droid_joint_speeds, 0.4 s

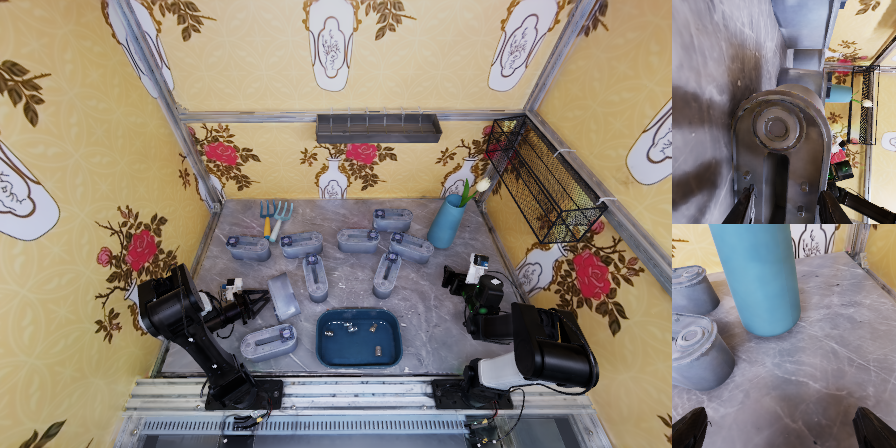R joints -11 83 10 52 -6 5, 337 -351 80, 93 -7 -36, -12 -98 -12, 92. L joints 34 110 32 -16 80 2, 268 288 45, 55 -82 -17, 12 -12 99, 40. Camera -135 48 886, 64 1 -76, 0 -100 -1

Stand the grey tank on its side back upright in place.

[0.00, 0.00, 0.00, 0.00, 0.00, 0.00, 0.00, -0.01, -0.02, 0.00, 0.02, -0.02, -0.02, 0.56]
